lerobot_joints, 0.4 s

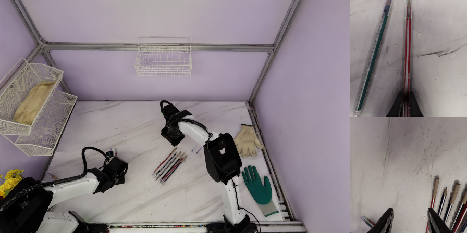R joints 30 122 100 -52 -4 71, 401 -46 81, 20 20 -96, -61 -74 -28, 46. L joints -35 80 28 -18 -22 -41, 242 213 14, 47 13 -87, 20 -98 -4, 6. Camera -117 -57 906, 63 -2 -78, -1 -100 1
{"right_j1.pos": 29.8, "right_j2.pos": 122.4, "right_j3.pos": 100.1, "right_j4.pos": -51.7, "right_j5.pos": -4.1, "right_j6.pos": 71.2, "right_grip.pos": 50, "left_j1.pos": -34.9, "left_j2.pos": 79.7, "left_j3.pos": 27.9, "left_j4.pos": -17.6, "left_j5.pos": -22.3, "left_j6.pos": -41.3, "left_grip.pos": 6}

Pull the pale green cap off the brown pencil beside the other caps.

{"right_j1.pos": 29.8, "right_j2.pos": 122.4, "right_j3.pos": 100.1, "right_j4.pos": -51.8, "right_j5.pos": -4.1, "right_j6.pos": 71.2, "right_grip.pos": 50, "left_j1.pos": -36.3, "left_j2.pos": 73.6, "left_j3.pos": 30.4, "left_j4.pos": -20.9, "left_j5.pos": -19.1, "left_j6.pos": -35.8, "left_grip.pos": 0}
